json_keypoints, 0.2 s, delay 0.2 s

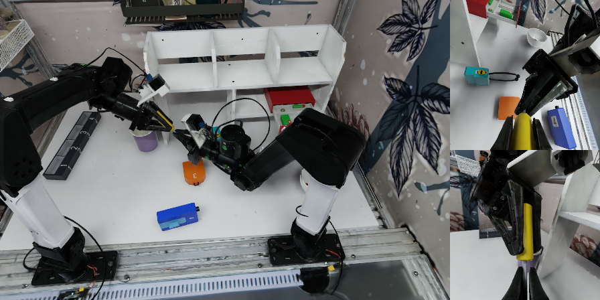R 285 28 194, 55 83 5, 82 -55 17, 4. L 296 54 220, -13 -83 -54, -95 -6 32, 19. Camera -227 -69 712, 65 -5 -76, -8 -100 -1
{"right": {"points": [219.2, -72.2, 188.2, 275.4, 34.5, 192.1, 295.2, 21.2, 196.2]}, "left": {"points": [311.1, 153.9, 285.4, 277.7, 52.9, 226.6, 314.3, 55.2, 214.4]}}

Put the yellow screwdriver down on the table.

{"right": {"points": [218.2, -72.8, 185.6, 276.2, 32.7, 187.8, 292.6, 21.7, 191.2]}, "left": {"points": [311.6, 152.8, 286.4, 266.0, 51.0, 231.6, 327.2, 54.9, 211.4]}}
